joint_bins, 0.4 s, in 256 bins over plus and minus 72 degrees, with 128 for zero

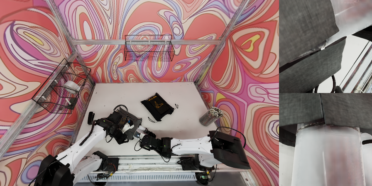R joints 76 92 40 0 22 0, 154 41 48, 52 48 -71, 83 -47 29, 64. L joints -26 65 39 -57 27 19, 131 154 79, -10 -47 -88, -70 -59 40, 22. Camera -60 62 799, 64 0 -77, -1 -100 -1

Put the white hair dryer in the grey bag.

128 128 128 128 128 128 138 127 128 128 128 128 127 0
